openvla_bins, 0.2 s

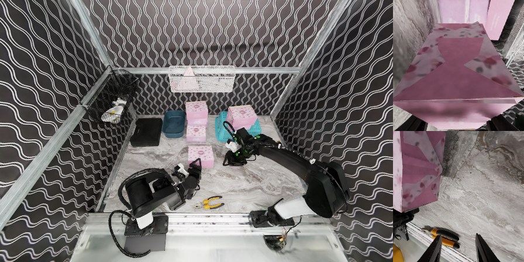R 172 182 731, -44 58 69, 89 17 42, 40. L 13 188 758, 32 -61 73, 1 -77 -64, 69. Camera 799, 0 -63 -78

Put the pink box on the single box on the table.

128 128 128 128 128 128 110 128 128 128 128 128 128 183
